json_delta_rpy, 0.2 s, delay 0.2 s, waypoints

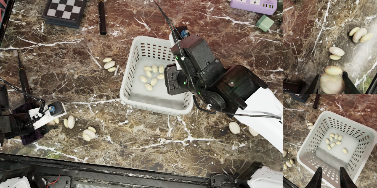R 279 -86 215, 50 31 -81, 29 -94 -18, 29. L 186 265 84, 29 -39 -87, -92 -38 -14, 37. Camera -10 -7 883, 33 0 -94, -1 -100 -1

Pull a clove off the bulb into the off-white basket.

{"right": {"position": {"x": -14.3, "y": 29.3, "z": -5.8}, "rotation": {"roll": 11.2, "pitch": 3.6, "yaw": 1.3}}, "left": {"position": {"x": 16.2, "y": -49.3, "z": 31.2}, "rotation": {"roll": -5.9, "pitch": -6.7, "yaw": -2.9}, "grip": 0.00}}
